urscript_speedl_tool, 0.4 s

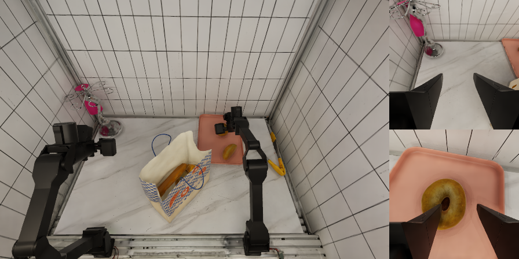R 209 861 742, -10 78 61, 98 -1 18, 56. L -371 595 431, 1 64 77, 100 -1 0, 48. Camera 915, 1 76 65, 100 -1 0

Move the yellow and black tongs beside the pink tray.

speedl(in_tool([-0.014, 0.081, -0.087, -0.05, -0.07, -0.05]), a=5) # right
rq_move(93) # right
speedl(in_tool([0.000, 0.000, 0.000, 0.00, 0.00, 0.00]), a=5) # left
rq_move(108) # left
